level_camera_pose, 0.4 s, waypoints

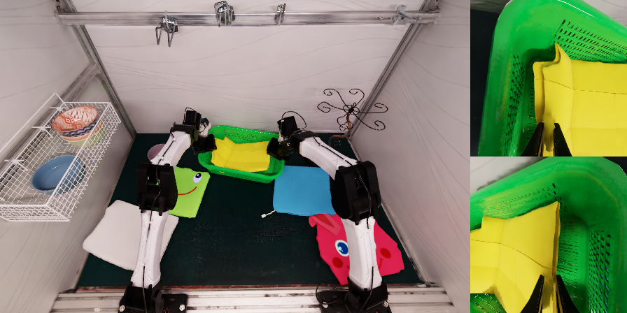R 157 699 606, -31 82 47, 87 45 -22, 15. L -98 706 645, 44 79 42, 89 -41 -17, 9. Camera 793, 0 77 64, 100 0 0
R539675402469582547587545478015 L476676411544579542589459483009

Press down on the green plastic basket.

R540675402469582548587545479032 L476676411545580541589458483032
